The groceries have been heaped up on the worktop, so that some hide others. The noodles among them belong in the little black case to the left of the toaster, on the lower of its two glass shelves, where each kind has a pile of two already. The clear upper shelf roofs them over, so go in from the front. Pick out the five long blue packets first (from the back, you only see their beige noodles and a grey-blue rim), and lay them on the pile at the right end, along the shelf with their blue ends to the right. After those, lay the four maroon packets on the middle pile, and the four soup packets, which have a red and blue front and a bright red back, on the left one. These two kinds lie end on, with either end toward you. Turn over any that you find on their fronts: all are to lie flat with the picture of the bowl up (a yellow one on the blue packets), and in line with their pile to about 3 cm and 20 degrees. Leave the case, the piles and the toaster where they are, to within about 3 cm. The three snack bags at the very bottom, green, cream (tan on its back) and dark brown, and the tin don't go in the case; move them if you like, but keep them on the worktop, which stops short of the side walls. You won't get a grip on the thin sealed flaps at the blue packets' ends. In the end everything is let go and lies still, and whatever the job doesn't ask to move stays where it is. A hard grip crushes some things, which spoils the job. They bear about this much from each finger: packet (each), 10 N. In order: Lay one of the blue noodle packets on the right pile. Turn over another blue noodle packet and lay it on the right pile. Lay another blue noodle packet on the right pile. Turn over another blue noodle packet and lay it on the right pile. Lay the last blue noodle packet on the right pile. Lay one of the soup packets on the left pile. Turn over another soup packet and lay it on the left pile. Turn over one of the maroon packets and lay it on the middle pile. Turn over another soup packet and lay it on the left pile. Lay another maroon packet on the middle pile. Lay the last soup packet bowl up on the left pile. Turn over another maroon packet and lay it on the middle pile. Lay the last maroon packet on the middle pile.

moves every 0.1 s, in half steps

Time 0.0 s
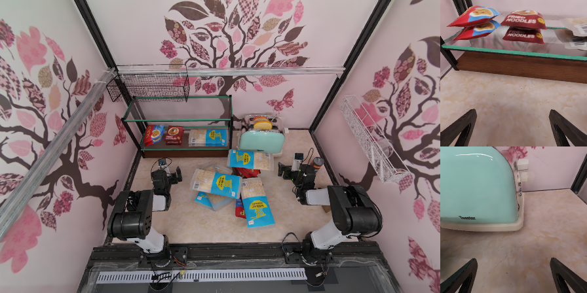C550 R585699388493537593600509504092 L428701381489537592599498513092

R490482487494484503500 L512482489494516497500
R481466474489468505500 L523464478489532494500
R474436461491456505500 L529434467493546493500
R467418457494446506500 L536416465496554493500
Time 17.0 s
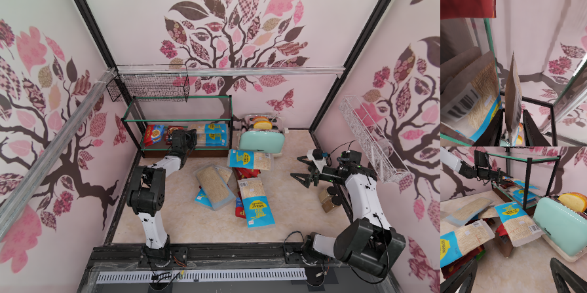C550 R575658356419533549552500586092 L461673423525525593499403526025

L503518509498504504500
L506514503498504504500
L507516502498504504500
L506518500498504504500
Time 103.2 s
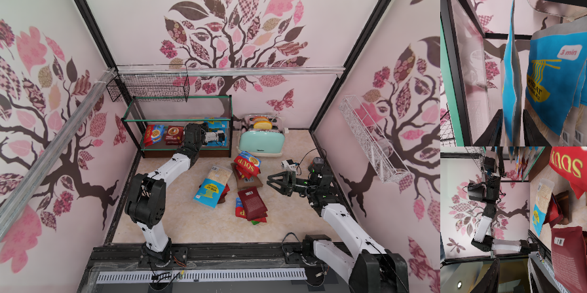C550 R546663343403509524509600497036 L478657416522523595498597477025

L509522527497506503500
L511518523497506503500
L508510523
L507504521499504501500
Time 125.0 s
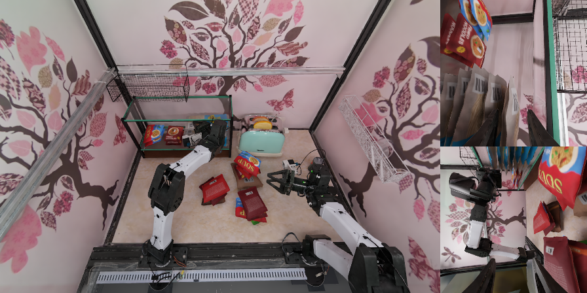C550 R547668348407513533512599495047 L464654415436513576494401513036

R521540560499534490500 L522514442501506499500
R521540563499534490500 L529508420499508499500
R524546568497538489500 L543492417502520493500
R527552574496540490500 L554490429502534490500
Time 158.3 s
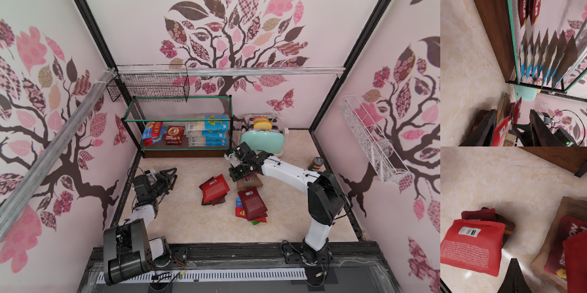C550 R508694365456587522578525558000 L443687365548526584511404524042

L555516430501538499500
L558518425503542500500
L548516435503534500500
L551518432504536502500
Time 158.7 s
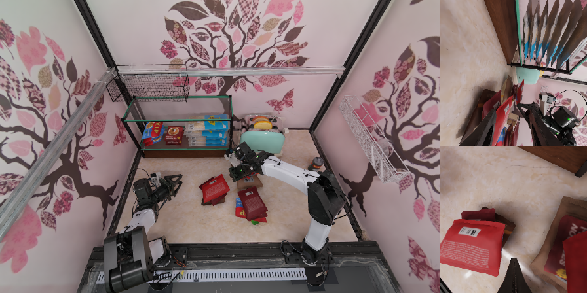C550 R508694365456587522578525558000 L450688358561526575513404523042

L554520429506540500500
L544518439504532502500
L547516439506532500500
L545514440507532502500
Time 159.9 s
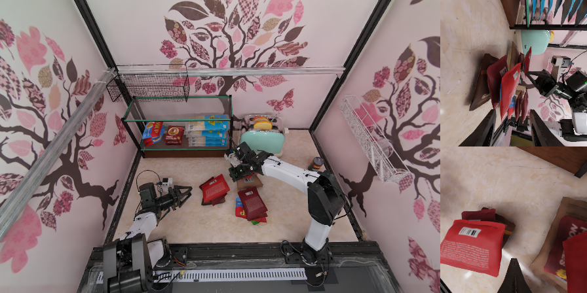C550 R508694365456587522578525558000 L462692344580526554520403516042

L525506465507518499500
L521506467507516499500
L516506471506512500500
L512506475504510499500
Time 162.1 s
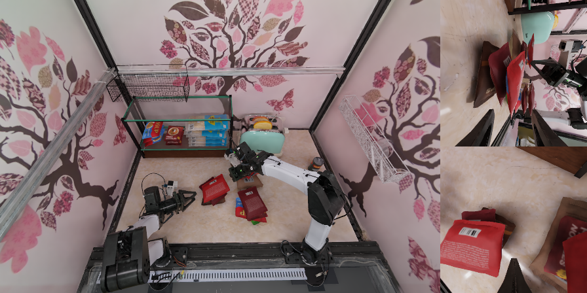C550 R508694365456587522578525558000 L467697340585524548522403508046

L501508521506494503500
R493524501503500503500 L504504524506492503500
R484546504504500504500 L505502526506492503500
R487570495501500501500 L508496528506492503500
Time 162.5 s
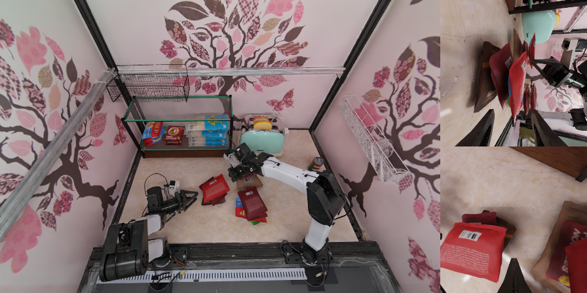C550 R507696366454585524577525559000 L469698341585523548523403507046

R492584486496500496500 L511492531506492503500
R497564489494502494500 L513490531504490502500
R500538494 L516490534503490500500
R493518493 L518490536503490500500
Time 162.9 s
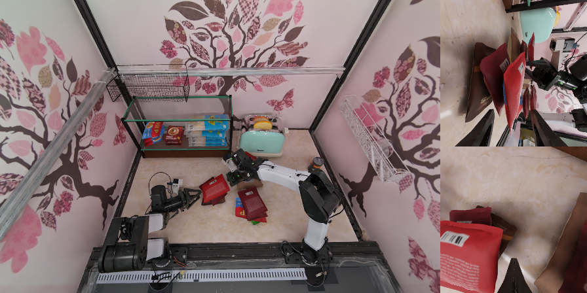C550 R505703365455586523577525559000 L473698343585523547523403506046

R485516487 L520492536501488499500
R482516481 L523490539503488500500
R485518484 L522488540504488499500
R490516493 L519486540504488499500
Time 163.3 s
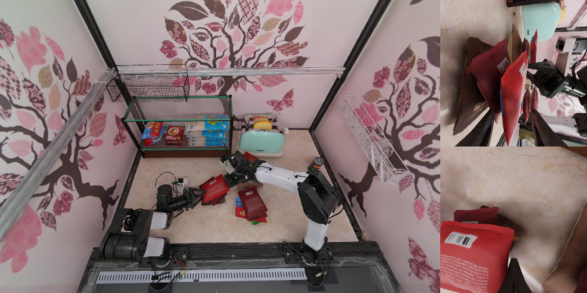C550 R503703363456587523577524559000 L478699344585525546524403508046

R496514496 L509482538504488499500
R496512496 L508480537506490497500
R496510496 L508482534504492499500
R496510496 L512486530503494497500
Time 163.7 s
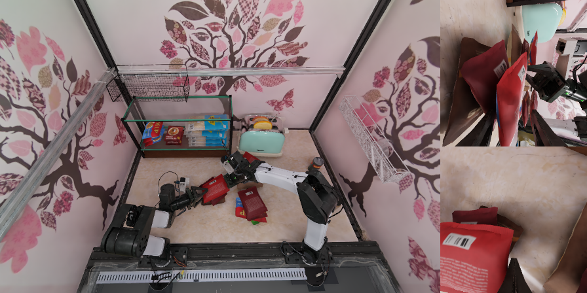C550 R502704362456587524578523558000 L480699346585525546523403509046

R496510496 L514486529503494497500
R497510497 L514488529501494499500
R497506497 L508486528504494499500
L502484528504492499500
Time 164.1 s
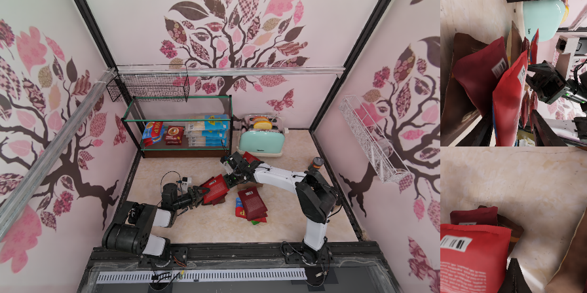C550 R502705362457587523578524557000 L482699346585525545523403511046

L501486527504492499500
L501486527506494500500
L501484527507494499500
L501484527507494499500
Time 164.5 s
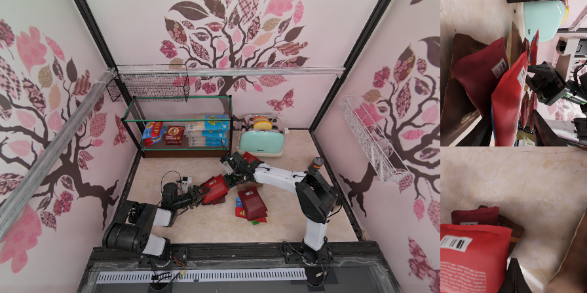C550 R502705362457587523578524557000 L482699347585525546522403511046

L500486523507494499500
L500488517506496500500
L498490510506496500500
L498492504
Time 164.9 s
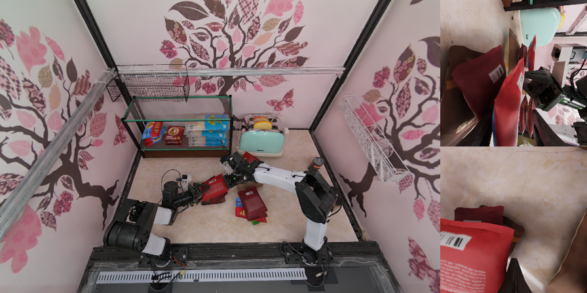C550 R502705362457587523578524557000 L482698350584524549522403510046

L500496500
hold
L502498496
L502500496
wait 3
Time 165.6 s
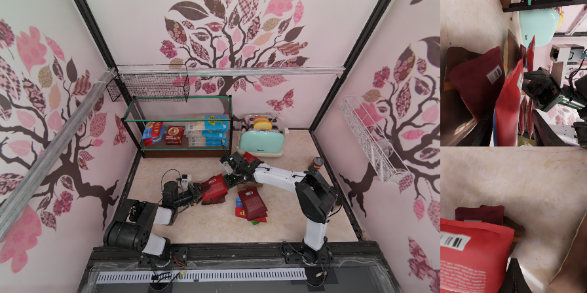C550 R502705362457587523578524558000 L482697350584524549522403509046

hold
hold
hold
L499502496
L500502497
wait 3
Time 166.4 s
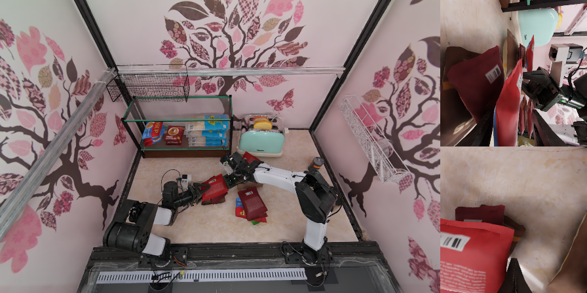C550 R502705362457587522578524558000 L482697350584524549522403509046

L500502500500500500479
L501500501500500500479
R524482502496500498500 L500498503500500500488
R549464503492498497500 L500498503
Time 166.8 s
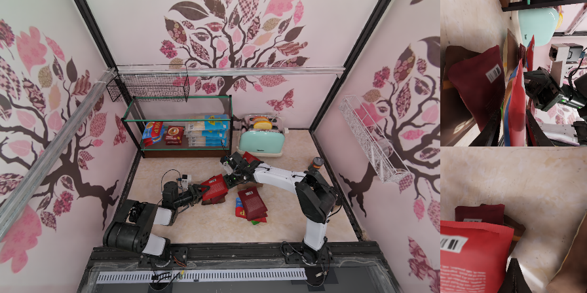C550 R502705362457588522578524557000 L482697349584524549522403509029

R564452503489498497500
R565428499492498494500 L489486503493498501500
R554408490495498491500 L476472501489496503507
R539412482497496491500 L472466502487496504500
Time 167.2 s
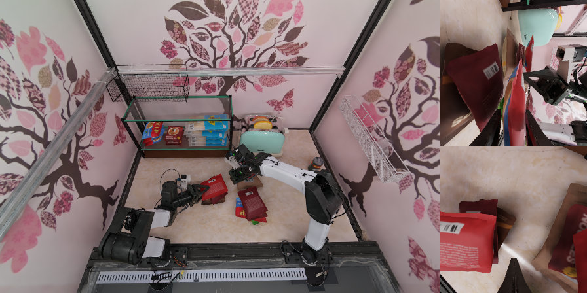C550 R509698363459589517579526556000 L482696349584525549522403510029

R556420480500494494500 L451458527497488506500
R575434478500490497500 L434462544503484509500
R592456486503490500500 L424470553505480511500
R596476499507490504500 L425470555508480511500
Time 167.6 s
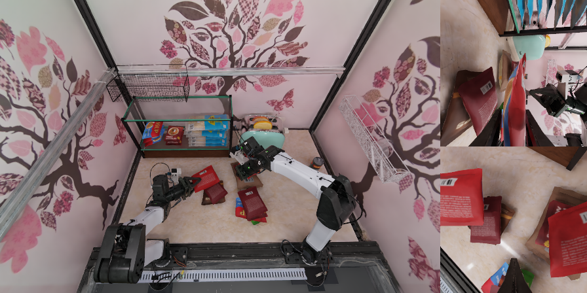C550 R517685361457588517576526559000 L471687356576525560524403510029

R588498499507488504500 L437474547508484511500
R584514498507488502500 L437472547510486513500
R582516502508486500500 L434468549512484513500
R575512503508488500500 L438468548512486513500
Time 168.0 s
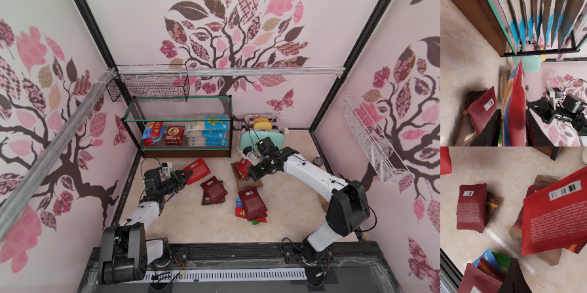C550 R531687362456588516574526562000 L461682363568526568528404507029

R548504504508490500500 L448470544514488512500
R524498499507492502500 L454470541514490512500
R511498495506492500500 L468478530541504543500
R509498495504496502500 L477484522568518576500
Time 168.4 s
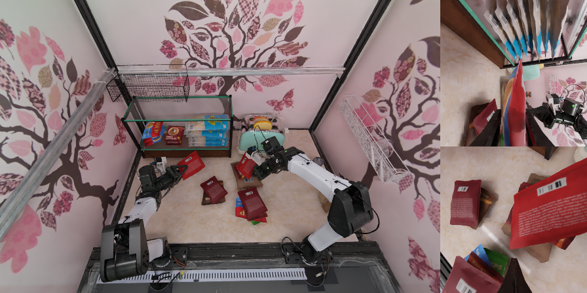C550 R534687363455588517572525564000 L455679368564524573538408497029

R509498495 L486492514590528602500
R510498496 L487492512599534615500
R507496496 L487492512606536623500
R506498500 L487492512609536625500
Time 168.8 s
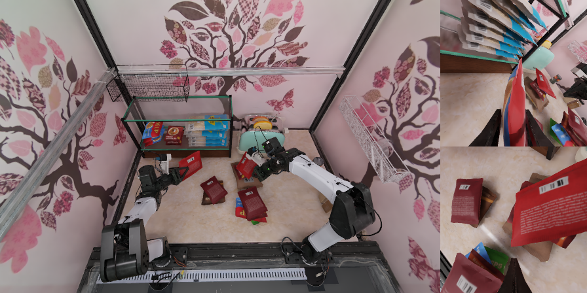C550 R535687362454587517571524566000 L456679367564525572572449453029

R506500500 L487492512610538627500
R504502502 L487492512612538628500
L487492512612538628500
L487492512612538628500
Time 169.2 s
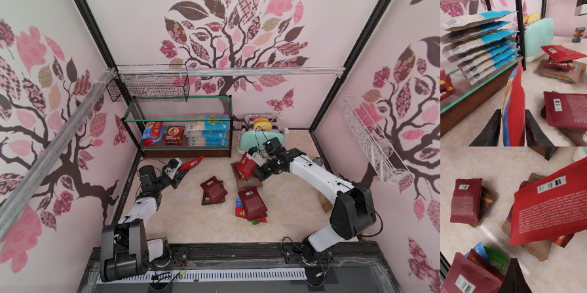C550 R535687362454587517572524565000 L456680367564525572568526431029

L487490512612538628500
L487490512612538628500
L463484530581520599500
L440476547552500569500
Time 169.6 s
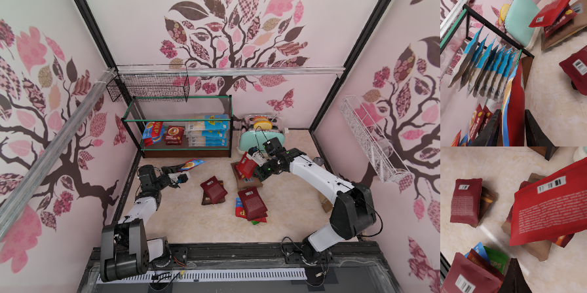C550 R535687362454587517572524565000 L455680368564526573529579446029

L435476548527490540500
L431480549514484526500
L428484549507480519500
L418482556505476517500
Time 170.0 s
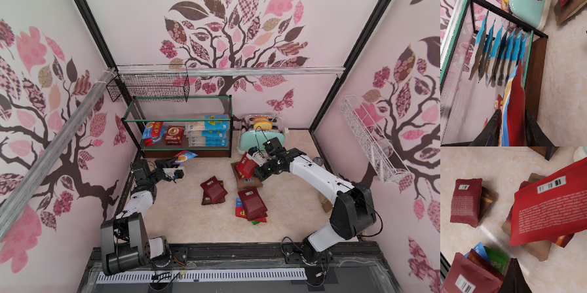C550 R535687362454587517572524565000 L444675376553526581517590460029

L437486544503482514500
L437486544501480513500
L431484547501480513500
L417482555503476514500
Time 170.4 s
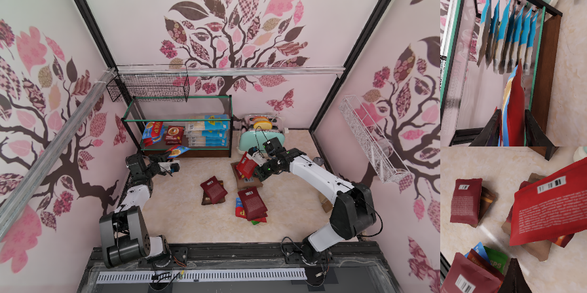C550 R535687362454587517572524565000 L435672383543526586514592464029

L433486542500480511500
L434488544500480511500
L432486548500478514500
L418482559501474516500
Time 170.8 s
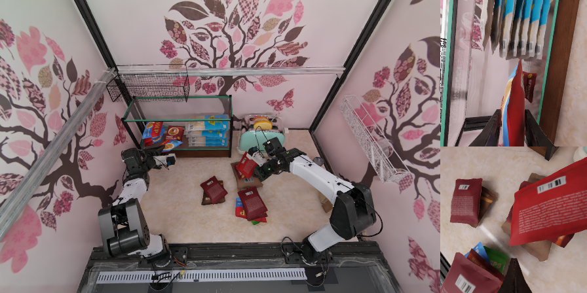C550 R535687362454587517572524565000 L426669390534527590511594468029

L433488542500478511500
L431490544498478513500
L427490548498478513500
L417486560498474516500
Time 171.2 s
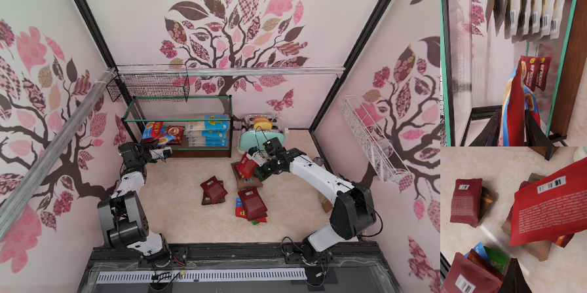C550 R535687362454587517572524565000 L419667396525528593509595469029

L411486563500472517500
L414488560498472518500
L420490555497476517500
L431494544495480513500
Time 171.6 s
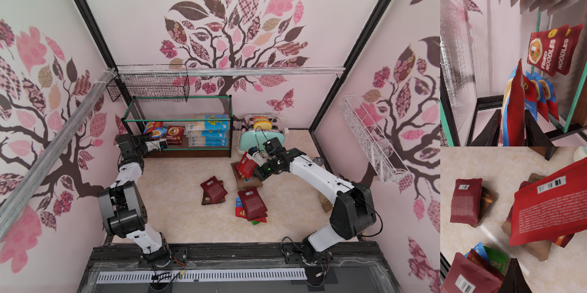C550 R535687362454587517572524565000 L408664406511528595504596471029

L440496535496482510500
L448500530497484508500
L451500527497486508500
L457500525498488507500
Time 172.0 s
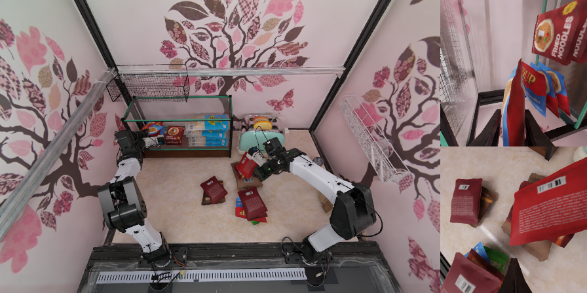C550 R535687362454587517572524565000 L403663411504529596501596471029

L460498522497490506500
L463498519497490506500
L463498519497490506500
L464500518498490504500
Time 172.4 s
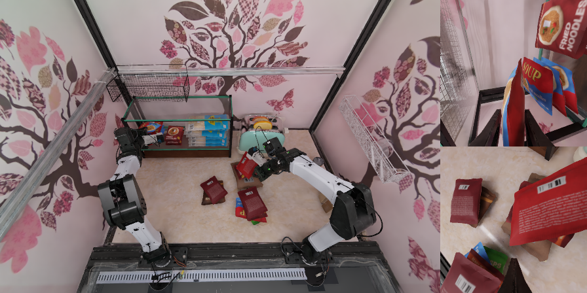C550 R535687362454587517572524565000 L401662413501529596500596471029

L464502518498490504500
L469502513497492503500
L473500509497494503500
L476500507
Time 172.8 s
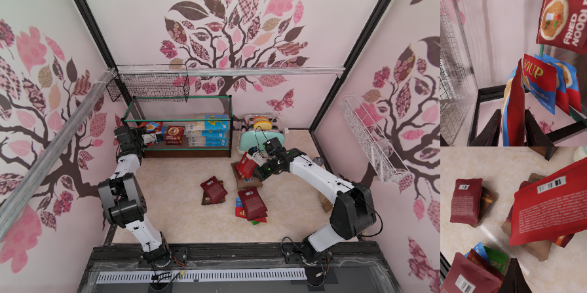C550 R535687362454587517572524565000 L399662414499529596499596471029

L479500507
L479502507
L479500507
L480502505
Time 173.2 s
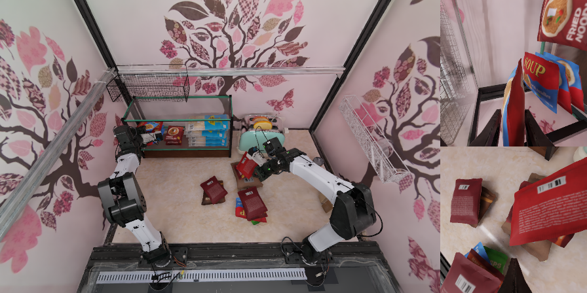C550 R535687362454587517572524565000 L398662415497530595499595470029

L487504501
L494504500
hold
hold
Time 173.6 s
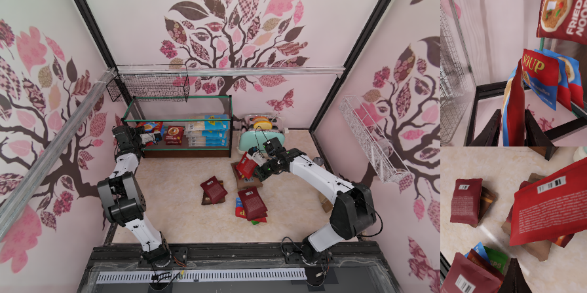C550 R535687362454587517572524565000 L396662415496531595499595469029

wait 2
L504504530504500499500
L506510552506500497500
L508512564507500496500
L513510557507500493500
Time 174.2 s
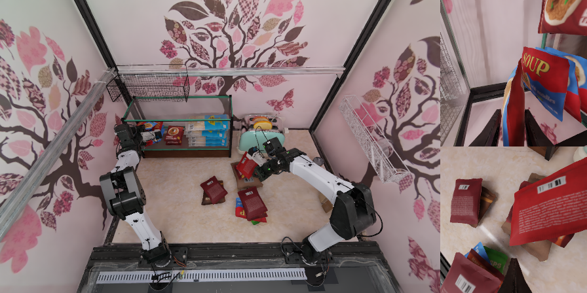C550 R535687362454587517572524565000 L394666421496530595500595470029

L519496546509500495500
L515496536506498494500
L512498530506498494500
L508500526504498493500
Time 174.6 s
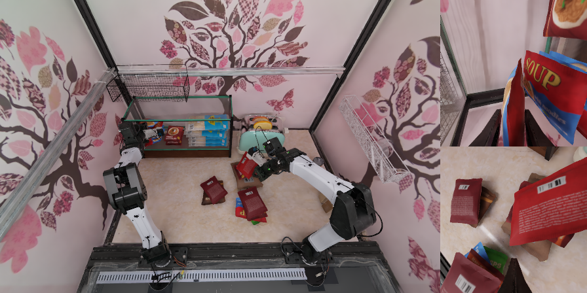C550 R535687362454587517572524565000 L395667427496530595502596470029

L508502523503500494500
L509502521503500494500
L511502520503500494500
L514506520502500493500
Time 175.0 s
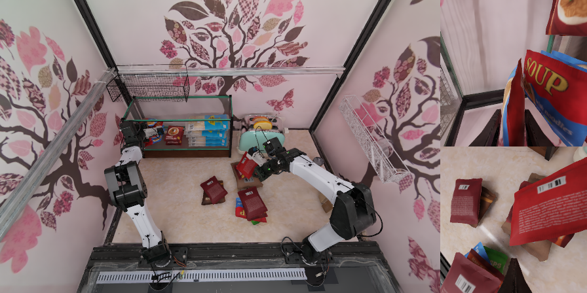C550 R535687362454587517572524565000 L394668429495529595503596471029

L514504517500500494500
L515502513
L515500507
L515500505
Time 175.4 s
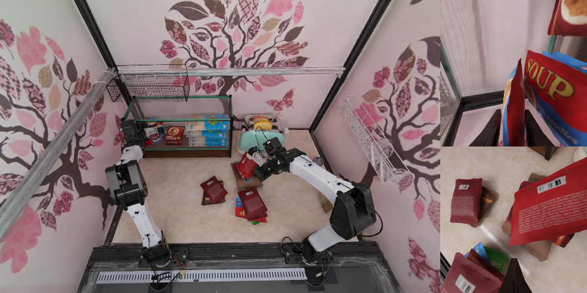C550 R535687362454587517572524565000 L394668431495529595503596471029

L514500503
L514500503
L514500503
L508500503
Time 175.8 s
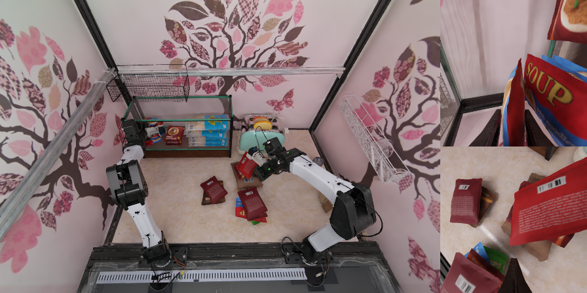C550 R535687362454587517572524565000 L396668431496530595505595471029

hold
hold
hold
hold
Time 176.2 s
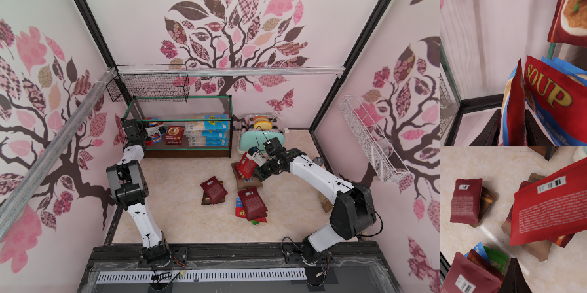C550 R535687362454587517572524565000 L396668431496530595505595471029

R499490493505492514540 L497506500500500500514
R496478484509484527540 L497510500500500500514
R500476477512480533532 L499502470503502500509
R496472476512476533508 L501496441506502500500
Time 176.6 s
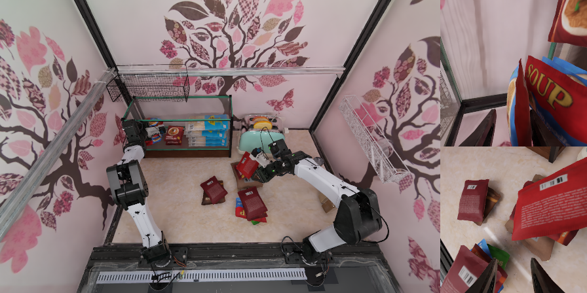C550 R537686360447583517568529567043 L396668431496529596505596471042

R495474477513474531500 L506490414507504502500
R492482483509478524500 L506466425510506502500
R495486477508480523500 L512470422504502499500
R498486474509480524500 L522484421500500494500
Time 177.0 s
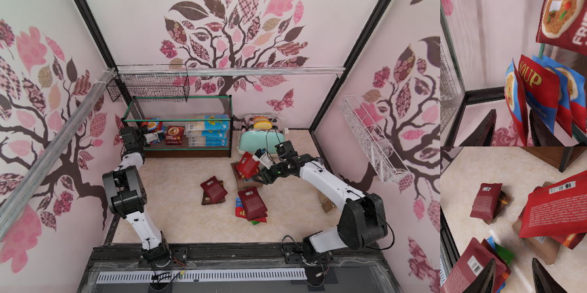C550 R538684357435575515558535574046 L398669420497529596506596472042

R504486469508478526500 L530506407493498490500
R501486475507482521500 L524504427495498491500
R499488476507482521500 L534508431493494487500
R501494469504480521500 L544520430489492480500
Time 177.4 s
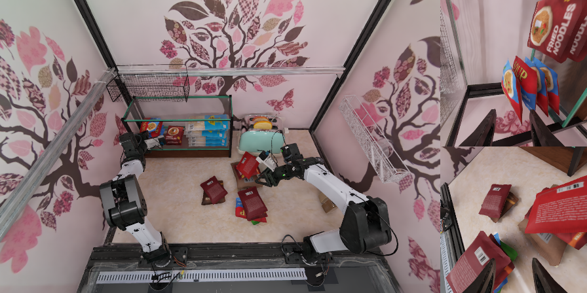C550 R539683354428568512550539578046 L402669409496531595511595470042

R506496466502480523500 L553530419485488476500
R503494472504484518500 L547522436486490480500
R503494475505484517500 L550522436488490479500
R505494476507484516500 L551528435485488476500
